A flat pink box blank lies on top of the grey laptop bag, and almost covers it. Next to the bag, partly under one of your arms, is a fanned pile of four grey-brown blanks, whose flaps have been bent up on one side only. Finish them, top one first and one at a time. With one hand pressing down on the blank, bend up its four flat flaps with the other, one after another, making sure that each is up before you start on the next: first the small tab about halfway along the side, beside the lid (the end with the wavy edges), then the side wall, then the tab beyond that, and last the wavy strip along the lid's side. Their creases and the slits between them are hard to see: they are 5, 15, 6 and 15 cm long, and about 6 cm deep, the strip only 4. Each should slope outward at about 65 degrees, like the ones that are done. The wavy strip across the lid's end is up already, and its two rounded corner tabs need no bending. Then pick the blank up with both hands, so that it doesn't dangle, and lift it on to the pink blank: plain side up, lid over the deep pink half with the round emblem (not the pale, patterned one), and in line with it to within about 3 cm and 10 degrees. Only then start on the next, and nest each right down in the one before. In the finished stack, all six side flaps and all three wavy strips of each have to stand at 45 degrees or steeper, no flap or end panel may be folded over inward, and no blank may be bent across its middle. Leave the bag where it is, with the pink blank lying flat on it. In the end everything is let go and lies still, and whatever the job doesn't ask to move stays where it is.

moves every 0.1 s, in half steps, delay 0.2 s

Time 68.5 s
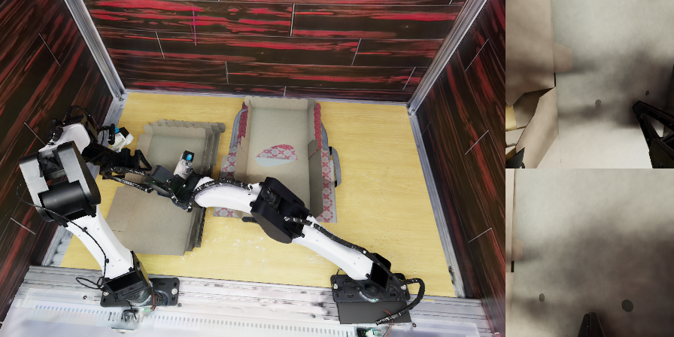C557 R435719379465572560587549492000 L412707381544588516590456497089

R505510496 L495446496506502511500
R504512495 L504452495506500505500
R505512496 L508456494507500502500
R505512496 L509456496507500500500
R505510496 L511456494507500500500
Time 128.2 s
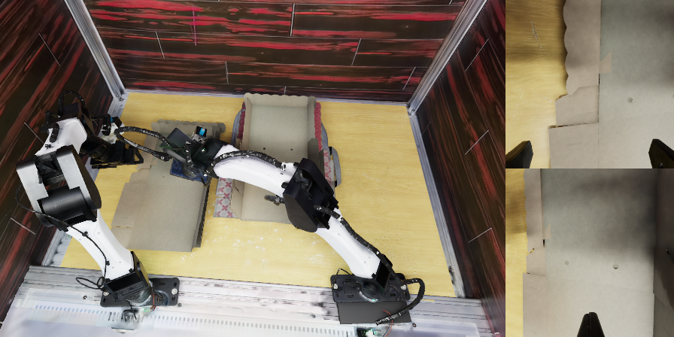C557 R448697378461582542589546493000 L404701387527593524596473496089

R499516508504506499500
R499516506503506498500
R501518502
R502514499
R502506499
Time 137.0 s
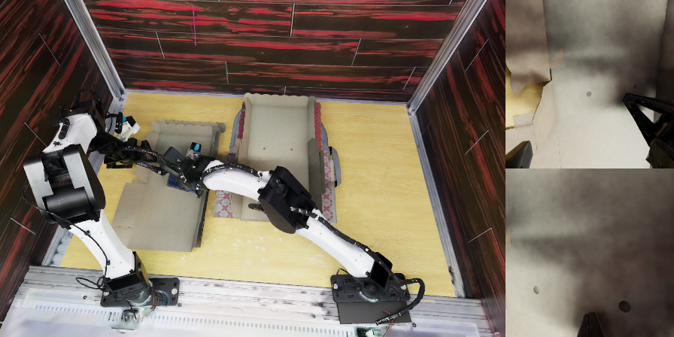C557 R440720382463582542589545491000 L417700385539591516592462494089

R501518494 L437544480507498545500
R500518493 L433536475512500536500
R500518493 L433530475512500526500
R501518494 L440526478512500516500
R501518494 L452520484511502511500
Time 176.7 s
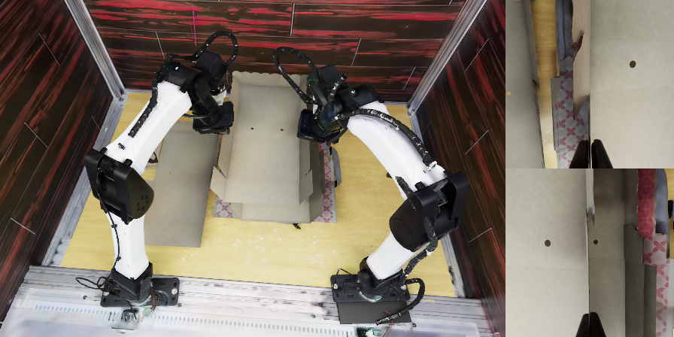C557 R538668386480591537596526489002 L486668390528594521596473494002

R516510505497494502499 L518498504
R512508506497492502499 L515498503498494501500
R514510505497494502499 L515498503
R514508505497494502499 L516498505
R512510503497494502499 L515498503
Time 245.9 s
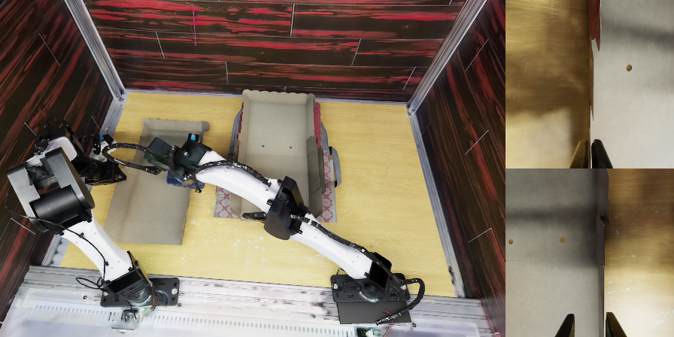C557 R451702373484590541598521493026 L399710378535590527593465496002

R503560513497498490500
R503558513497498490500
R502554516498498491500
R502546516497498492500
R504548515497498492500
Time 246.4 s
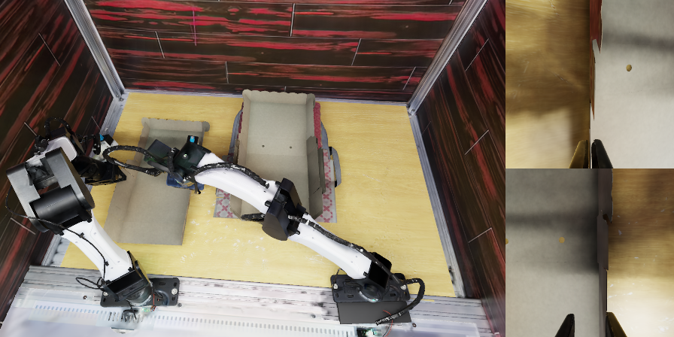C557 R450705373484590541598520493026 L399710378535590527593465496002

R504548515497500492500
R504548515497500492500
R504546515497500492500
R504546515497500492500
R505546514497500492500
R509546511497500490500
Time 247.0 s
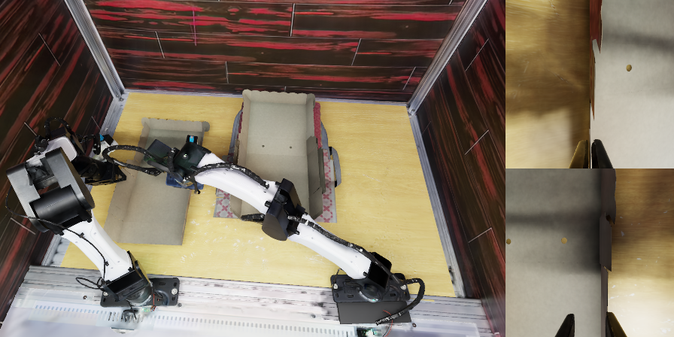C557 R449704374483590541598521494026 L399710378535590527593465497002

R510546510497502490500
R511546511497502490500
R511546511497502490500
R511546511497502490500
R511546511497502490500
R500500500500500500500
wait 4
R500498503500500503500
R497494502
R497492502500502507500
R498488501499502511500
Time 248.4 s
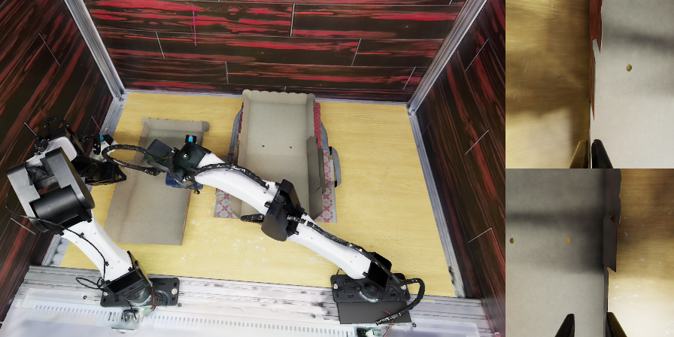C557 R449704374483589541598521495026 L399710378535590527593465497002

R504484499499502511500
R516484488496502511500
R525484473493500510500
R524482469497500515500
R526480465497498520500
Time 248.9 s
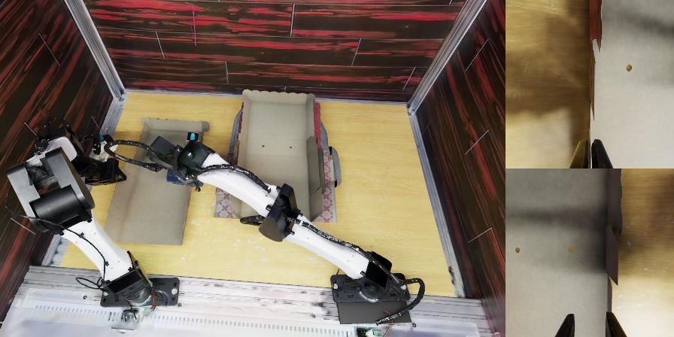C557 R450704376481589542597524493026 L399710378535590527593465497002

R526480462499498521500
R526478462500496523500
R526476468503496523500
R526474478505498524500
R524472482508498524500
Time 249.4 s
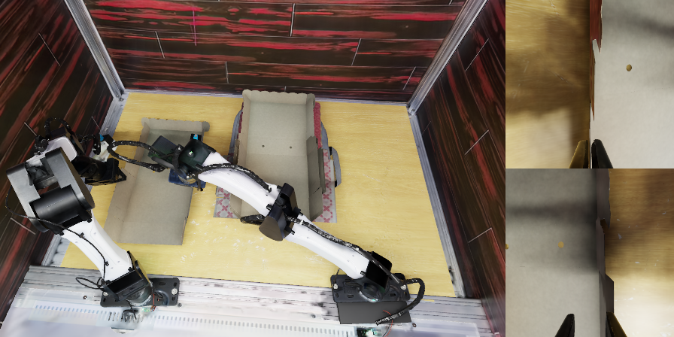C557 R451705375482591538597523491026 L399710378535590527593465497002

R523470485511498524500
R523472487511498524500
R523480487511498521500
R524490489510498520500
R527500489509498518500
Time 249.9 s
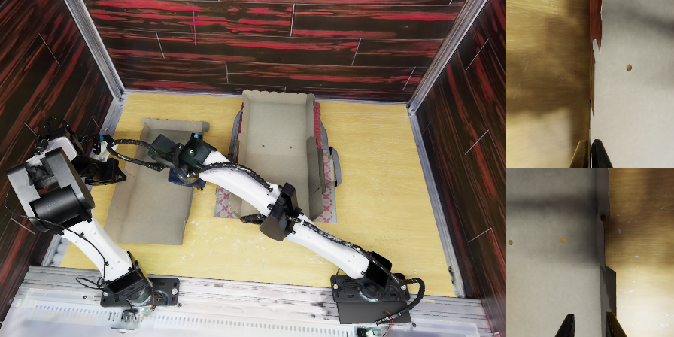C557 R451702374480591537596525491026 L399710378535590527593465497002

R528506491509498518500
R528504491509498518500
R528506491508498517500
R528506491509498518500
R528504491509498518500
R528506491509498518500
R528506491508498517500
R528506491508498517500
R530506490508498517500
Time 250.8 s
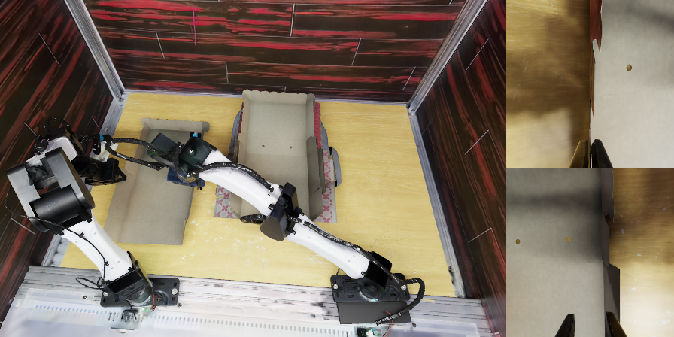C557 R450701374479590538596526491026 L399710378535590527593465497002

R495500504500500500500
R490498507
R490498507501500502500
R492494506
R494492505
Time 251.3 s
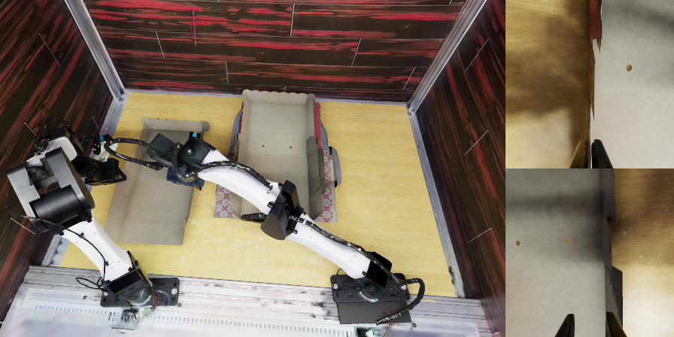C557 R450702374480590538596525491026 L399710378535590527593465497002

hold
R506508498
R508508497
R508508497498500494500
R508506497
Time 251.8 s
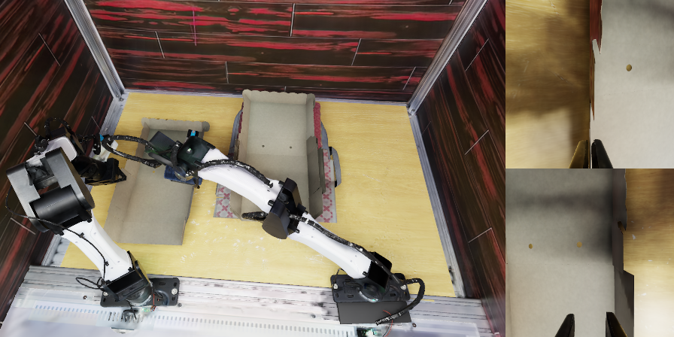C557 R448700375477589540595529491026 L399710378535590527593465497002

R504500499
hold
hold
hold
hold
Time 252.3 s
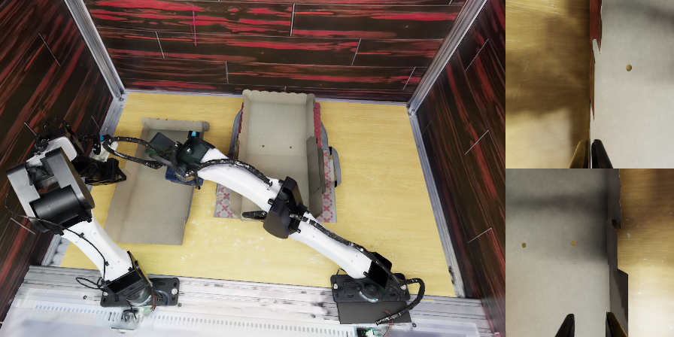C557 R449700375478589539596527491026 L399710378535590527593465497002

R500504500
hold
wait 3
R509500496498500497506
R509500496498500497506
R509500496
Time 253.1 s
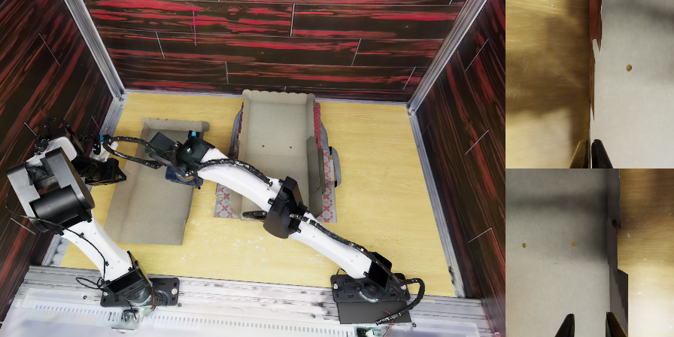C557 R449701375479589539596527491028 L399710378535590527593465497002

R508498497
R508498497
R506500495
R505500496
hold
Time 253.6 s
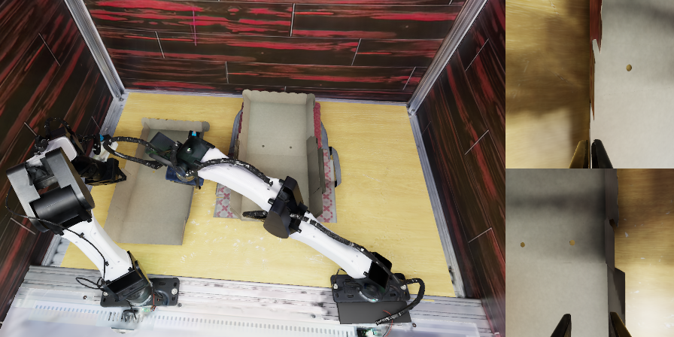C557 R449700374479590539596526491031 L399710378535590527593465497002

hold
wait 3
R500500500
R502500499
R503500498
R503500498
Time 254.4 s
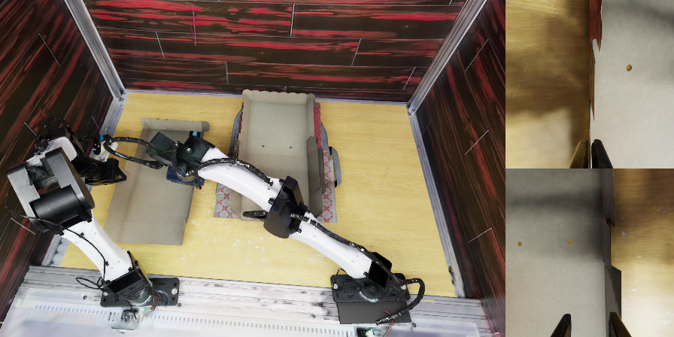C557 R450701374480590538596525491031 L399710378535590527593465497002

hold
R497494502503500508500
R491488504505500514500
R489486506507498515500
R492486503508498517500
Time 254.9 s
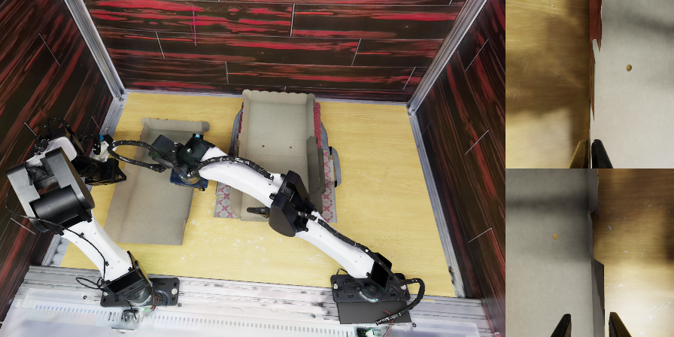C557 R454702372484592537597521490031 L399710378535590527593465497002

R496488501506498518500
R493490500507498515500
R488488504505498516500
R487490503505496516500
R497496500504496512500
